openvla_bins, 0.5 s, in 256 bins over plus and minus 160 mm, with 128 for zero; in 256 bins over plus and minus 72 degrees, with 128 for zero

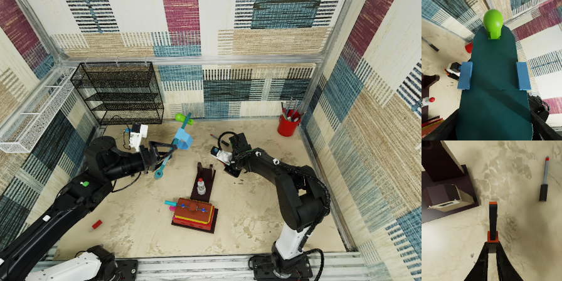R 81 114 941, -27 23 93, 47 -81 34, 11. L -124 37 648, 87 -26 42, 32 -34 -88, 78. Camera 881, -2 -63 -77

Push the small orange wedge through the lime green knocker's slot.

95 97 126 140 111 143 0 128 128 128 128 128 128 99
